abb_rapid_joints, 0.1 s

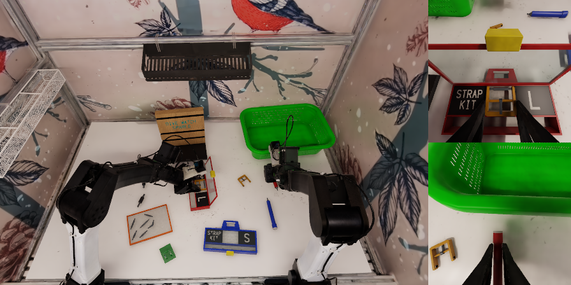R joints 0 101 47 5 -6 -5, 422 -287 41, 64 11 -76, 14 -99 -2, 13. L joints -28 118 71 -14 34 46, 364 10 38, 10 -68 -73, -99 -14 0, 46. Camera -116 -58 876, 63 0 -77, -2 -100 -1
T_ROB_R: MoveAbsJ [0.1,101.1,47.5,4.7,-6.1,-5.1], vmax, fine, tool0;
T_ROB_R: g_MoveTo 12.6;
T_ROB_L: MoveAbsJ [-27.7,117.8,71.2,-13.9,33.7,45.7], vmax, fine, tool0;
T_ROB_L: g_MoveTo 45.8;

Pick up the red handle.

T_ROB_R: g_MoveTo 0.0;
T_ROB_L: g_MoveTo 58.6;
